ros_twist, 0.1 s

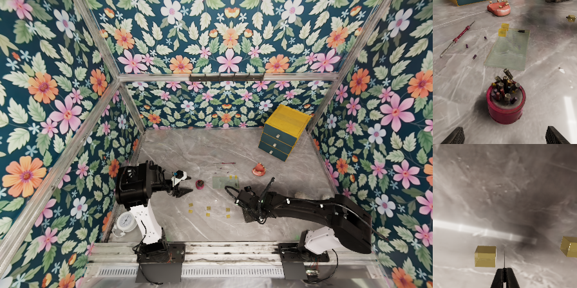R 150 -97 42, 18 3 -98, 20 -98 1, 3. L 308 209 42, 19 -92 -35, -98 -21 1, 69. Camera -113 62 906, 63 0 -78, 0 -100 -1

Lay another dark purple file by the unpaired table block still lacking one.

right_twist: {linear: {x: -0.006, y: -0.006, z: -0.024}, angular: {x: 0.01, y: -0.01, z: -0.03}}
right_gripper: {position: 0.000}
left_twist: {linear: {x: 0.000, y: 0.000, z: 0.000}, angular: {x: 0.01, y: -0.01, z: 0.02}}
left_gripper: {position: 0.070}
